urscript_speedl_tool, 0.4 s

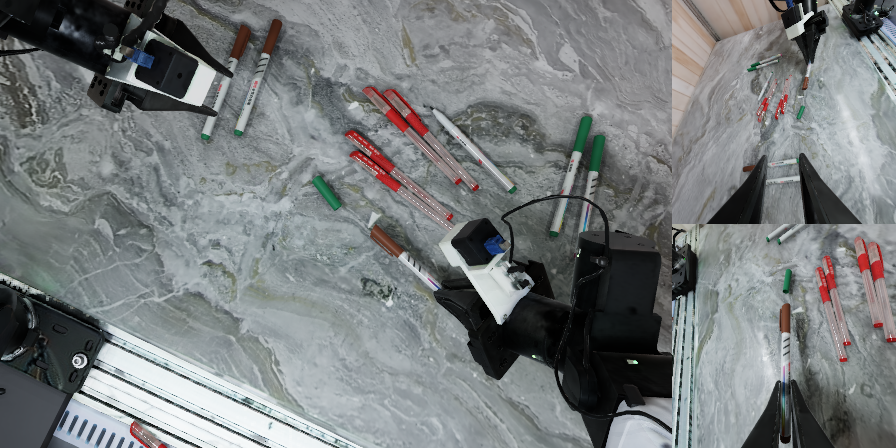R 116 703 29, -63 71 31, 67 28 69, 9. L -113 588 209, 76 61 -21, -43 23 -87, 31. Camera 746, 0 99 14, 100 0 0

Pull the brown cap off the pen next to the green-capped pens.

speedl(in_tool([0.002, -0.046, 0.013, 0.22, 0.01, 0.39]), a=5) # right
rq_move(255) # right
speedl(in_tool([0.038, 0.064, 0.121, -0.29, 0.10, 0.23]), a=5) # left
rq_move(158) # left
